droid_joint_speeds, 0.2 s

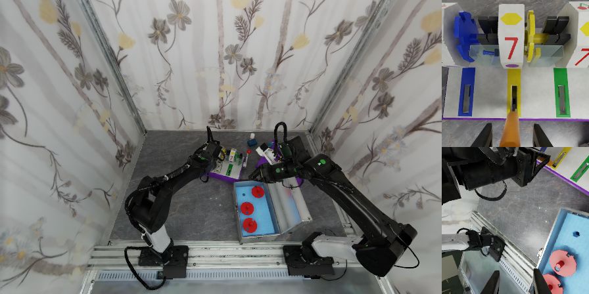R joints 32 72 79 -57 -32 27, 217 -62 296, 15 73 -67, 34 -67 -66, 32. L joints -32 99 70 -26 -8 -13, 388 98 132, 56 -16 -81, -30 -95 -2, 37. Camera -127 73 901, 63 -1 -77, -1 -100 1

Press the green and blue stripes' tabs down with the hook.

[0.00, 0.00, 0.00, 0.00, 0.00, 0.00, 0.67, 0.00, 0.00, 0.00, 0.00, 0.00, 0.01, 1.00]
